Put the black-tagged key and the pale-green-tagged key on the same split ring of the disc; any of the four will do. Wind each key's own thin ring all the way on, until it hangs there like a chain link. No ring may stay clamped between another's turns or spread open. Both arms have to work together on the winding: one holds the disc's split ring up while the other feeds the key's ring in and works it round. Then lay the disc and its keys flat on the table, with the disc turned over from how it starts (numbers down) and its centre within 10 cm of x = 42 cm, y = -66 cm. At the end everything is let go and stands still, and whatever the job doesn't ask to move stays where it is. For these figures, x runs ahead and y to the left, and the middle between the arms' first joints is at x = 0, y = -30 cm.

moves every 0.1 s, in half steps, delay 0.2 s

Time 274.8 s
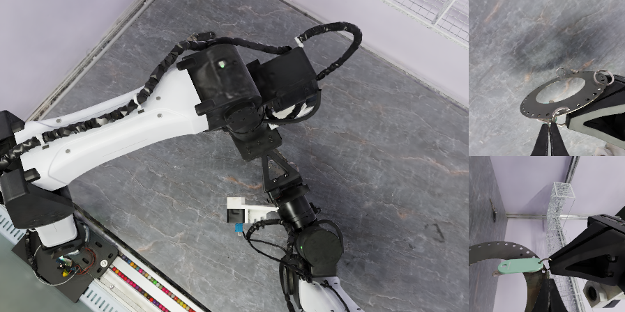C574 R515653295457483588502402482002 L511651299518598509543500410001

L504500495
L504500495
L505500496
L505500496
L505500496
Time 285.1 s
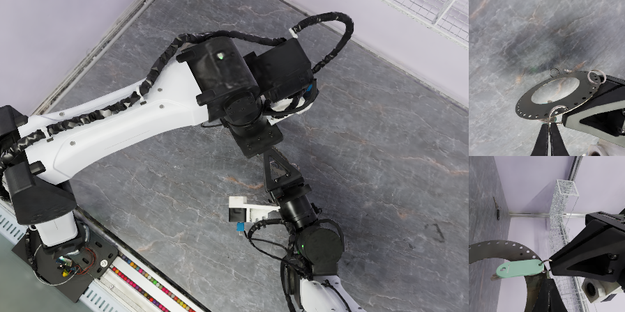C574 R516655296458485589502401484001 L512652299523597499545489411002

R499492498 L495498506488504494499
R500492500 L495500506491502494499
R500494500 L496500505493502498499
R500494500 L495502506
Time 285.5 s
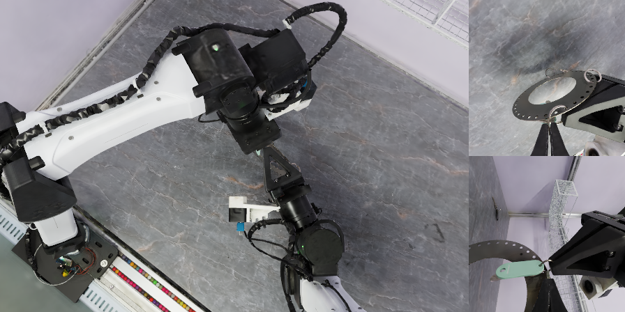C574 R516655296458484589502401483001 L512652299526596493544482412002

R499494498 L495502506
R499494498 L495502506
R500494500 L495500506
R500494500 L495500506
R499494498 L495502506
R499494498 L495502506
R500494500 L495502506
R500494500 L495502506
R499494498 L495502506
R499494498 L495502506
R500494500 L496502505
R500494500 L497502502
R500494500 L498502501
R499494498 L499502498
R499494498
R499494498 L499502496
R500494500 L501502494
R500494500 L502502493
R497494500 L502502493
R500494500 L502502493
R500494500 L502502493
R500494500 L502502493
R500494500 L502502493
R499494498 L502502493
R497494500 L502502493
R500494500 L502502493
R500494500 L502502493
R497494500 L501502494
R497494500 L502502493
R500494500 L502502493
R500496500 L501502494
R497494500 L503502490
R497494500 L503502488
R500494500 L505502486
R497496500 L507502485
R497496500 L504502485
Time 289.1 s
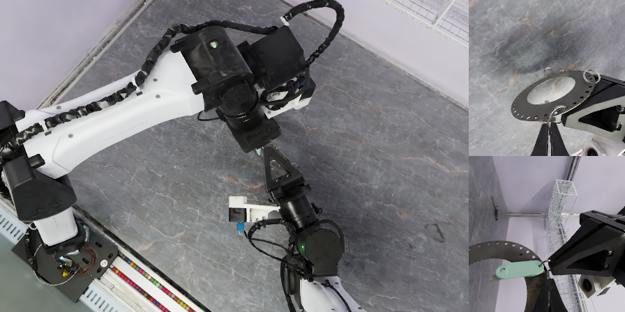C574 R516654296458484589502401483002 L512652299527596492544480412002

R497494500 L504502485
R497496500 L504504485
R497496500 L504502485
R497494500 L504502485
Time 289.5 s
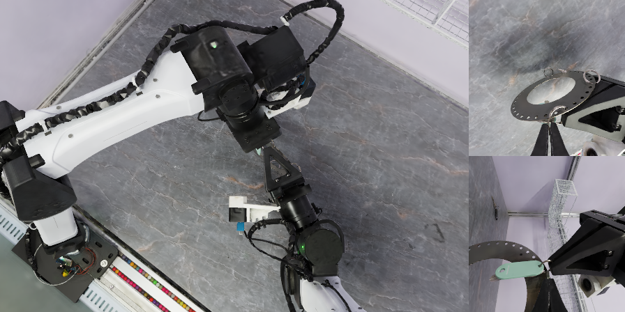C574 R516654296458484589502401483002 L512652299527596492545480413002

R497496500 L504504485
R497496500 L504504485
R497496500 L504502485
R497496500 L504502485
R497496500 L504502485
R497496500 L504502485
R497496500 L504504485
R497496500 L504502485
R497496500 L504500485
R497496500 L504498485
R497496500 L504498485
R497496500 L504494485
R497496500 L504492485
R497496500 L504492485
R497496500 L504492485
L504494485
L504494485
L504494485
L504494485
L504496485
L504496485
L504496485
L504496485
L504496485
L504496485
L504496485
L504496485
L504494485
L504492485
L504490485
L504490485
L502492486
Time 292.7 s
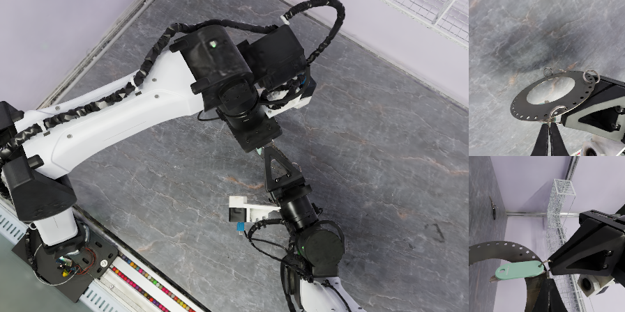C574 R516654296458482589502402482002 L512651299527596492545480413002

R498504501 L503494488
R498506501 L503494488
R497506502 L503494488
R497506502 L503494488
R497506502 L503494488
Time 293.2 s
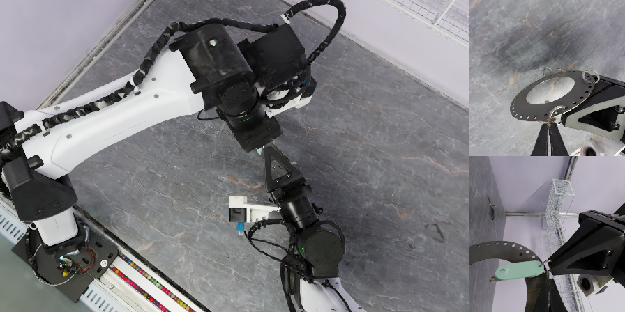C574 R516653295458482589502402481002 L512650299527596492545480413002

R497506502 L503494488
R497506502 L503494488
R497506502 L503494488
R497506502 L503496488
R497506502 L503496488
R497506502 L503496488
R497506502 L503496488
R497506502 L503494488
R497506502 L503492488
R497506502 L503490488
R497506502 L503488488
R497508502 L503488488
R497508502 L503490488
R497510502 L503492488
